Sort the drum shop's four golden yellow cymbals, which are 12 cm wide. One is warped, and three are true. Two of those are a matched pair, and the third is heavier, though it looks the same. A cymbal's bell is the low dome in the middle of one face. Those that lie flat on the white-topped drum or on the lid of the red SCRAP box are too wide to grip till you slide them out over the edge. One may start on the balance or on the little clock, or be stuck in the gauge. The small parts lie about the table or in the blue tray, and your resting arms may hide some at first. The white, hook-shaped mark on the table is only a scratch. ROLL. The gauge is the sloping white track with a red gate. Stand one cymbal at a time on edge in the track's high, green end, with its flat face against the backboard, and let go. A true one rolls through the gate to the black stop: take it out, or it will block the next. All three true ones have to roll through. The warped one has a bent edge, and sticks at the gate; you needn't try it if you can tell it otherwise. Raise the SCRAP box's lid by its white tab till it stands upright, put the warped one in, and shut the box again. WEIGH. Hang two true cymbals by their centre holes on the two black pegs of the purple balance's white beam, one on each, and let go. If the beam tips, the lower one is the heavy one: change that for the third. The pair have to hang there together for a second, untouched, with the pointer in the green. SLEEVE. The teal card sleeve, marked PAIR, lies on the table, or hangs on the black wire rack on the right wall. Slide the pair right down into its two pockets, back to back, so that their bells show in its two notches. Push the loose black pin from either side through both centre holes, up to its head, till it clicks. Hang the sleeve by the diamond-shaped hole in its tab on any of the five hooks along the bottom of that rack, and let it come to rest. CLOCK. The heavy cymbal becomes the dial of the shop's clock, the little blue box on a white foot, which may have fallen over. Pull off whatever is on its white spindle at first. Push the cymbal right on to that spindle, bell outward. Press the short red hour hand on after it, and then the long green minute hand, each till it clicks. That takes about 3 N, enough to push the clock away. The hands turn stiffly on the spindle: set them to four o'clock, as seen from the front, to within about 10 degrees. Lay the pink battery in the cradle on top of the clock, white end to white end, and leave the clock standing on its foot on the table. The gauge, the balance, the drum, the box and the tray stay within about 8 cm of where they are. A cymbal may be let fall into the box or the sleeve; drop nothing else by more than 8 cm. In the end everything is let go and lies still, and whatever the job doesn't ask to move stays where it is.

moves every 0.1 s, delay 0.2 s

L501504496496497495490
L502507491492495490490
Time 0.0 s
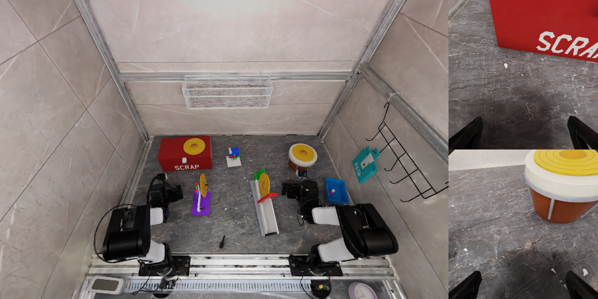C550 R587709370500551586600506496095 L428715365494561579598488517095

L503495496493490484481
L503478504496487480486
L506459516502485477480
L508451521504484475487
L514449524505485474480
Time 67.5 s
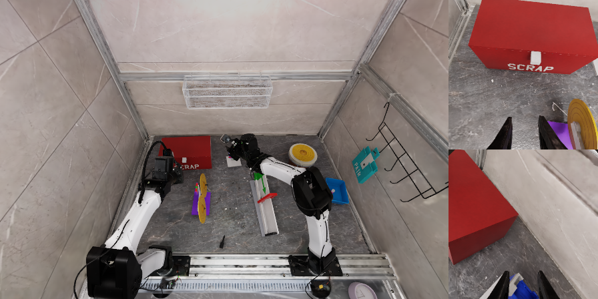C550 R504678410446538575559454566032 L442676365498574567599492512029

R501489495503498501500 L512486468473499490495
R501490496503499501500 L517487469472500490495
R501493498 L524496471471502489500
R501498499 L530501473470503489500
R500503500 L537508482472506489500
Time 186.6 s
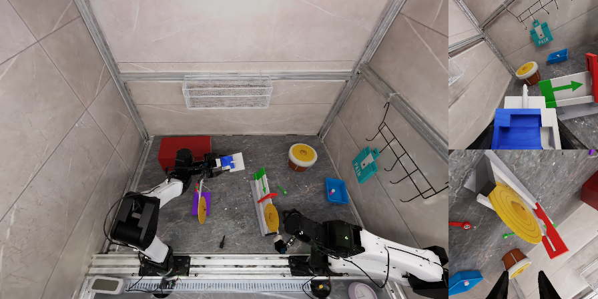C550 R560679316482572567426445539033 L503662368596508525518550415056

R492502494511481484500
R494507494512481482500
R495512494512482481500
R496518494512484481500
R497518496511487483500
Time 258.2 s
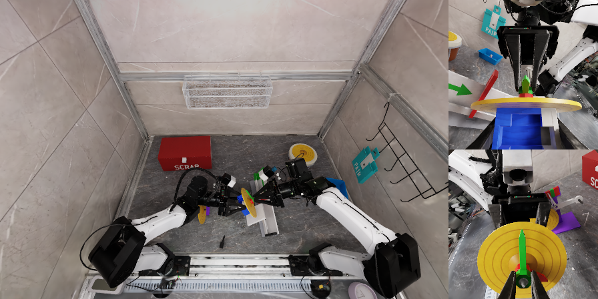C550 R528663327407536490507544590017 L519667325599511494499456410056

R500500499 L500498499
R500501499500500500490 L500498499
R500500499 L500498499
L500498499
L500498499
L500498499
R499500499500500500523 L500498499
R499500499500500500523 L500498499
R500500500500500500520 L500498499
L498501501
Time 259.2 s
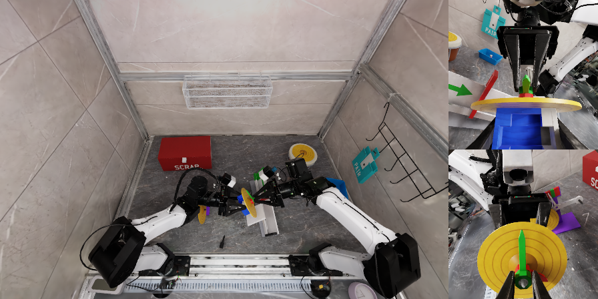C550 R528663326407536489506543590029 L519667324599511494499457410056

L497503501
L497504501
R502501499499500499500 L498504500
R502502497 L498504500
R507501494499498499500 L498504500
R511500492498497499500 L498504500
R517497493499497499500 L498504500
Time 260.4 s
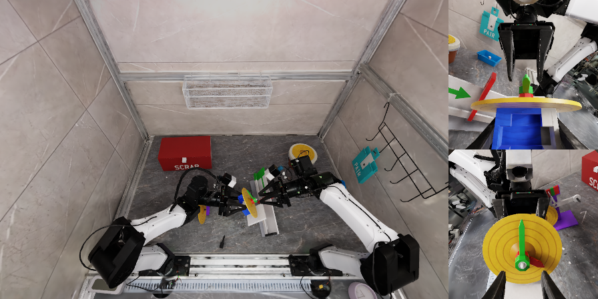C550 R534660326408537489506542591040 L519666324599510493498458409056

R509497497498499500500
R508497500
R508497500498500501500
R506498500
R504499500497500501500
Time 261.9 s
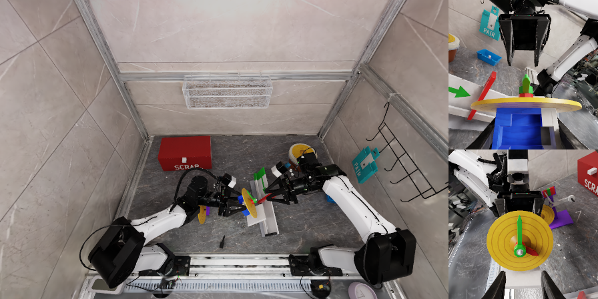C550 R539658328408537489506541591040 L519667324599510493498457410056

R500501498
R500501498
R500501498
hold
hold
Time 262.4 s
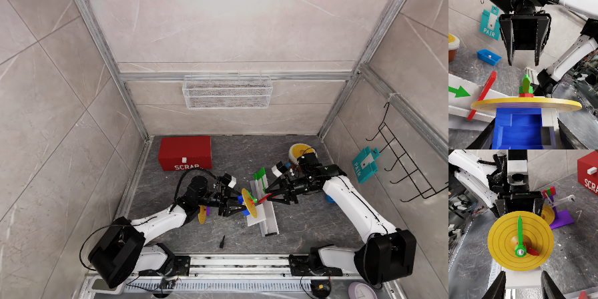C550 R539658328407536489506543590040 L519667324599511493498457410056

hold
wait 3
R506507498502499495500 L500500504500498500490
R512513496504498490500 L500500508499496501490
R523518501506500484500 L497500522498491502490
R532522508509501479500 L494500535497487503490
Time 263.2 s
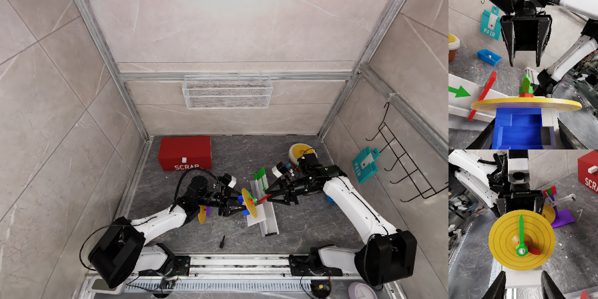C550 R540659327408537489507543590040 L519667324599511494499457410056

R531519511509501480500 L493498539497487503490
R531518512508500480500 L492499545497485504490
R532518511507500480500 L492503547495485505490
R535518513508501479500 L490507550493483506490
R527514509506500483500 L493506537494488504490
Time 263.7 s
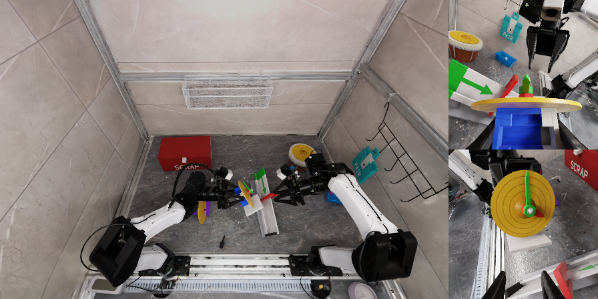C550 R550665331416555497518533593040 L516667336598515509515455412056

R528514509505499482500 L491506537495487504490
R532515511505499480500 L490506540495486505490
R536515514506500479500 L488505545495484505490
R541517514505500477500 L486505549494482506490
R543518514505500475500 L484506549494481507490
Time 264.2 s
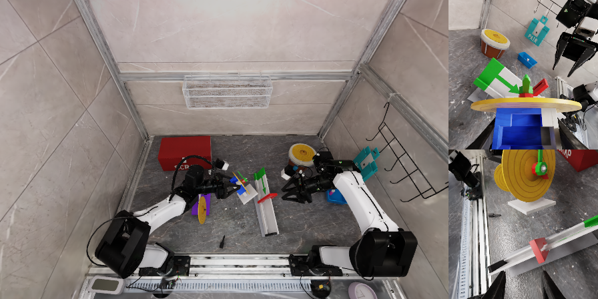C550 R560669335428569504526521594040 L512671350594523525534451420056

R539516513504500477500 L486506543494483506490
R542517513504499476500 L485507543494481507490
R546517516504499474500 L484509543493480508490
R541515516503499476500 L486507538494483507490
R543515517503499475500 L485506538495481507490
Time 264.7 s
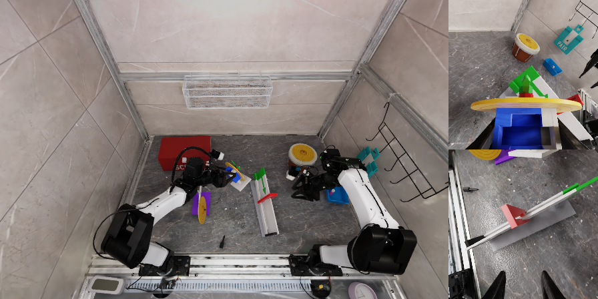C550 R572674339444583509532511594040 L507673363585533541553450431056

R546515518503498474500 L484507537495480508490
R543512516503499477500 L487505533496482507490
R546512517502498475500 L487505532496481508490
R548513518501498473500 L488506531496480509490
R543511517500498476500 L490505528497482508490
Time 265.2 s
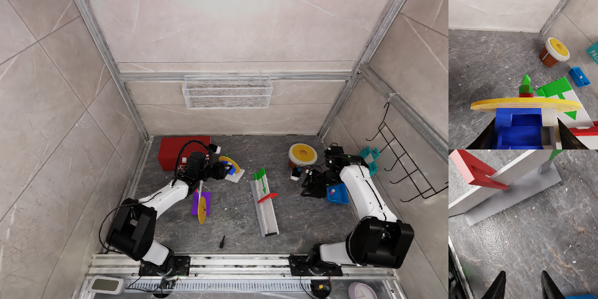C550 R585680343466593511534501594040 L501677375570545556571453448056

R546511517499498475500 L492505525497481508490
R550511517499497473500 L492506523497480509490
R544508516499497476500 L493504521498482508490
R547509516498497475500 L493505520499481509490
R550509517497497474500 L493506518499479510490
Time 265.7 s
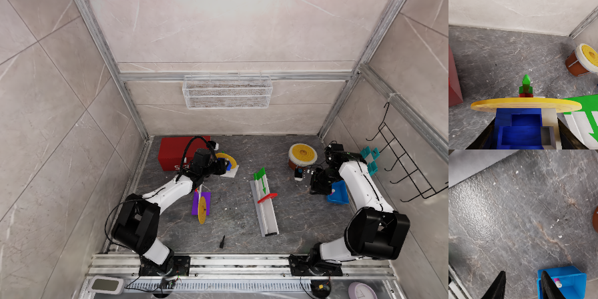C550 R599685348492599509532494595040 L497680382549556567587461469056

R545507516497498477500 L495505515499482508490
R547508516496497475500 L495506512499480509490
R550508517495497473500 L494507510500477510490
R544505515495497477500 L495506510500480509490
R547506515493497476500 L497508505501479511490
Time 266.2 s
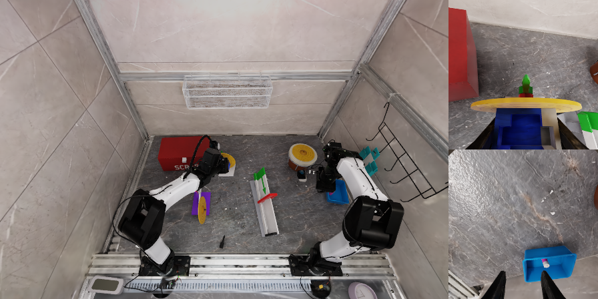C550 R610690352511599506529491595040 L497684384531562572594470485056

R550506515492497474500 L496511501501476512490
R544504513493497477500 L496508501501479511490
R544507513491498477500 L499512494501477512490
R546507514490498477500 L498515489502474515490
R540507514491498480500 L506518485503476516490
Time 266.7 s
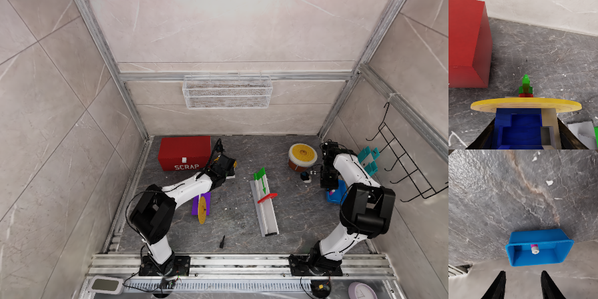C550 R623695356533595498525493597040 L499688383509566575598482504056

R533507509491498484500 L514520481502480516490
R524502506494498488500 L508516485502484513490
R518497505496498491500 L504509494504487510490
R515495504497498492500 L502504499505491508490
R513495502497499493500 L498505504506492507490
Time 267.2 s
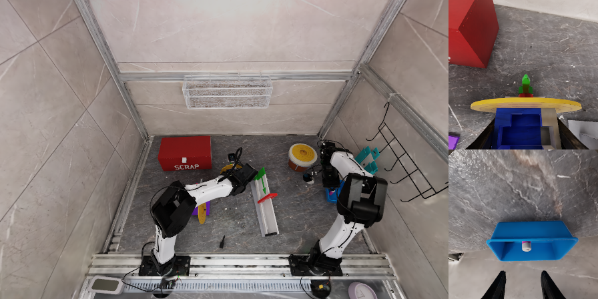C550 R631700360545589492524497597040 L510696375490567574598494519056

R513496502497499493500 L495508505505493507490
R512496502497499494500 L493513503504494507490
R512496502497499494500 L492514503504495507490
R510497501497499495500 L491513502504495507490
R507498499497499496500 L489513501503496508490
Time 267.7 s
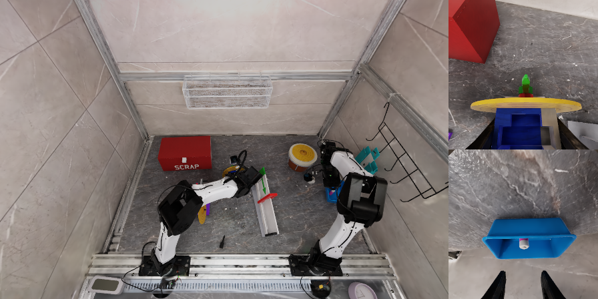C550 R633699361547588492523497597040 L512699375487566574597494522056

R504499498498499498500 L488512500503496509490
R502499499 L488510500503496509490
R500500499 L489509500503496509490
L489507501503496509490
L489507501502496509490
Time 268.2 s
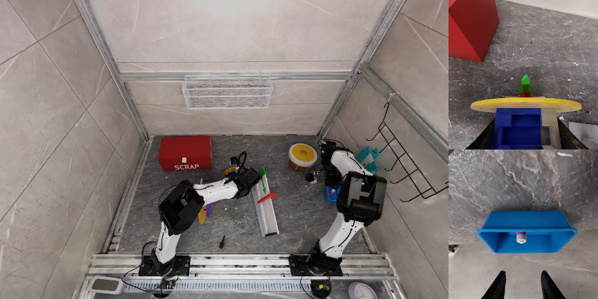C550 R635699361551586490522498598040 L512700375487566574597493523056

L490506500502496508490
L491502500502497506490
L493501500501498504490
L495500500500498503532
L496500499500499502532
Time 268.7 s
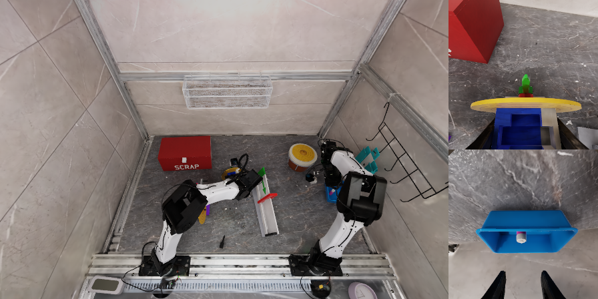C550 R635699361551586490522498598040 L510702376481563575597499525056

L498500499500499501527
L501503498
L502504498497502499500
L503504497497502499500
L502504497497502499500
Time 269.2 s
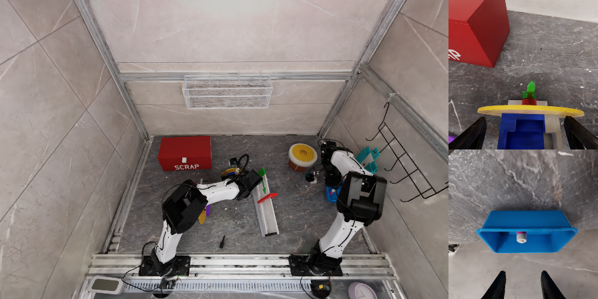C550 R635699361551586490522498598040 L508701376478560577596501527087

L502504497497501499500
L499503493497500500500
L497500490497499501500
L499493483
L501487480
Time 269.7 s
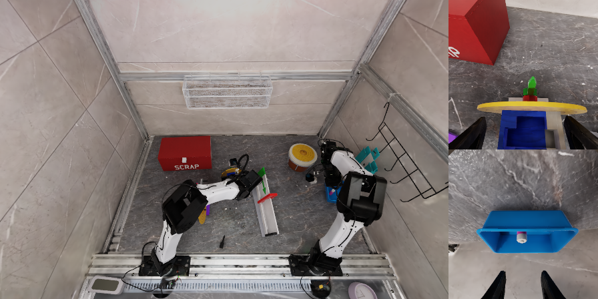C550 R635699361550586490522498598040 L508702375478562575596502527087

L502481480500499500500
L502476485
L502474490503498497500
L501476493504498497500
L500479494504499498500
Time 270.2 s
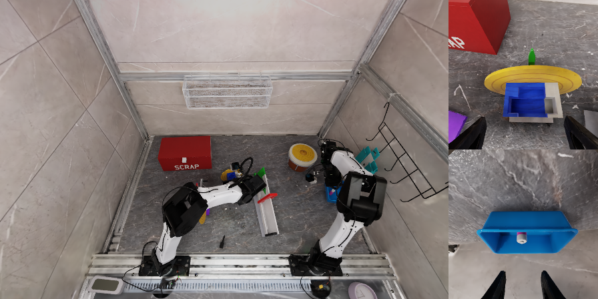C550 R635699361550586490522498598040 L510700368477565573596504526087

L501480495504499498500
L501479496504499498500
L502478498504499498500
L502478499505500498500
L501481500505499498500
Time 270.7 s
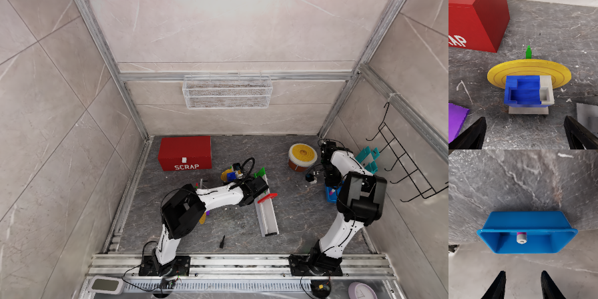C550 R635699361550586490522498598040 L511698365478565573597503526087

L499483501504499498500
L498485502504499499500
L498485502504499499500
L498485502504499499500
L498485502504499499500
L498486502504499499500
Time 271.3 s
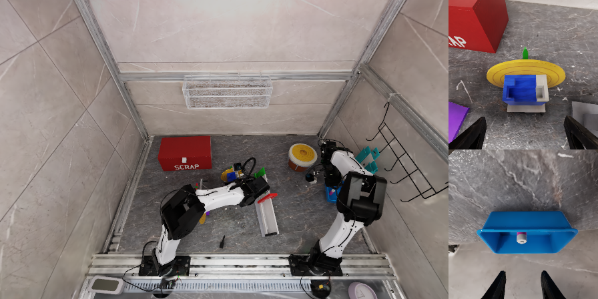C550 R635699361550586490522498598040 L512697365479565573597503525087

L499489502503499499500
L499495501
hold
L500502499
L500502499
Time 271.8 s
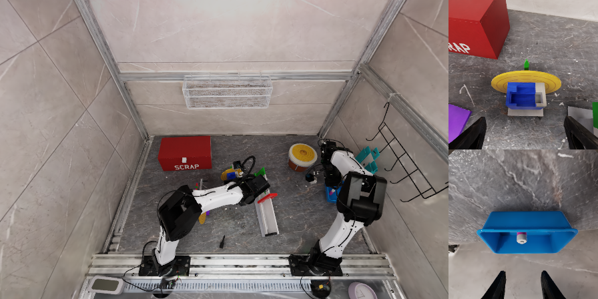C550 R635699361550586490522498598040 L512693366479562575597500526087

L500502499
L500502499
L500502499
L500502500
L500502500
L500502500
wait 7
R501501502
R502502504501500499500
R503507504
R504512504
R506517503
R507520503
R508521503
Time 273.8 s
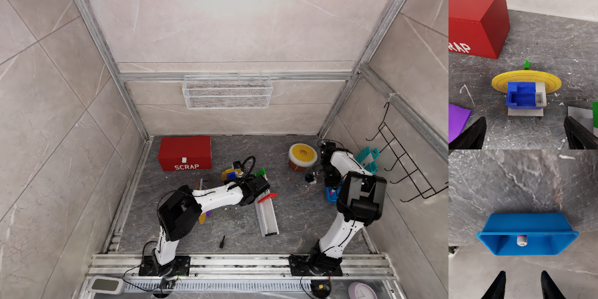C550 R635700360550586490522498598040 L512693365479562576596500526087

R508522504
R508520504
R507520504
R506517503500499500500
R506516503
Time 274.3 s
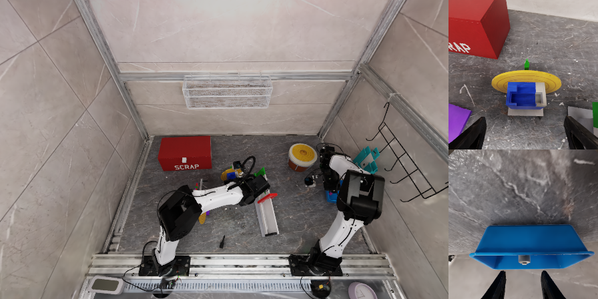C550 R636708359550586490523498597040 L512693365479562576596500526087

R505512503
R504510502499499500500
R503507502
R503507502
R503506502
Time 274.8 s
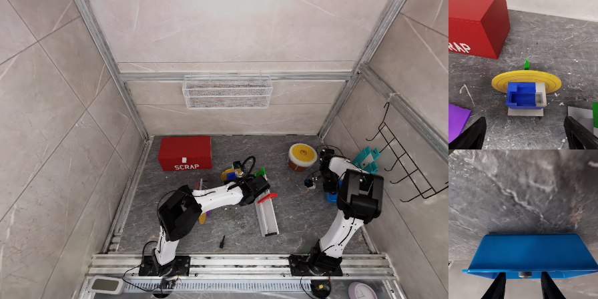C550 R637711359550586490523498597040 L512693365479562576596500526087

R503506502
R502506502499499500460
R502506502499499500460
R502505501499499500483
R502505501499500500487
R502504501500500501487
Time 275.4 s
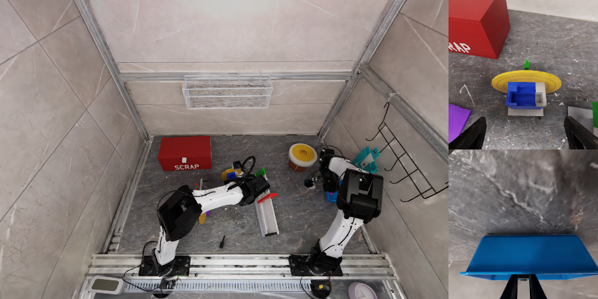C550 R637711359550586490522499598014 L512693365479562576596500526087

R501504501500500501487
R501504501
R500504501
R500504501
R500504501
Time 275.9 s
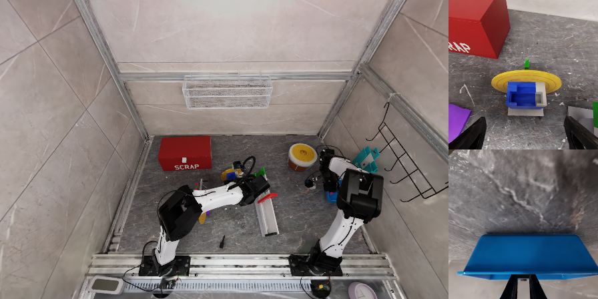C550 R638711359551585490521499598014 L512693365479562575596500526087

R499504500
R499504498499501501490
R498499496497501502490
R497495493496501502490
R497484492496501502490
R497474490496501502490
R498462495
R499453501502500500490
R500454505504500499490
R500459504505500498490
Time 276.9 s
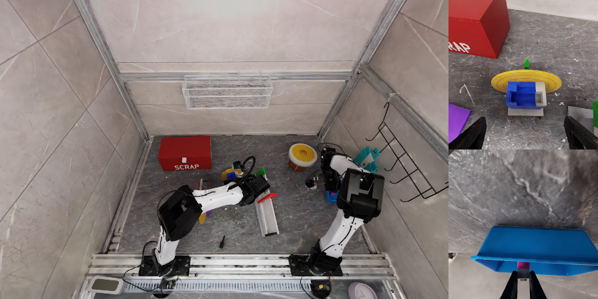C550 R638706359549586485522504597014 L512693365479562575596500526087

R499468502505500499490
R499475500504500499490
R498478499503500499490
R499479500503500499490
R499479500504500499490
